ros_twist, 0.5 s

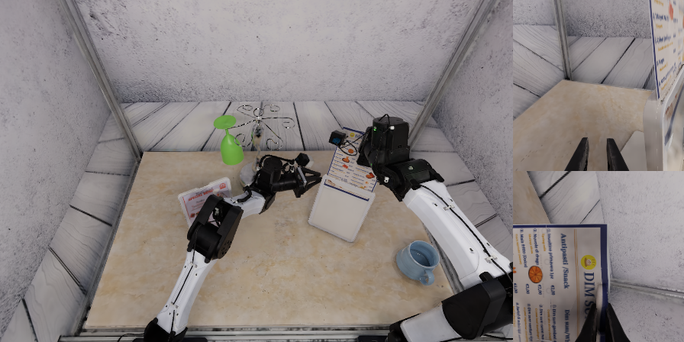R 452 -245 373, 91 -16 -38, 35 -19 92, 8. L 487 -143 159, 22 -97 -6, -97 -22 2, 16. Camera -131 73 903, 66 -1 -75, -1 -100 0

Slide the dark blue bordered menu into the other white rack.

right_twist: {linear: {x: -0.013, y: 0.007, z: -0.030}, angular: {x: -0.01, y: -0.03, z: 0.00}}
right_gripper: {position: 0.000}
left_twist: {linear: {x: 0.000, y: 0.000, z: 0.000}, angular: {x: 0.00, y: 0.00, z: 0.00}}
left_gripper: {position: 0.015}
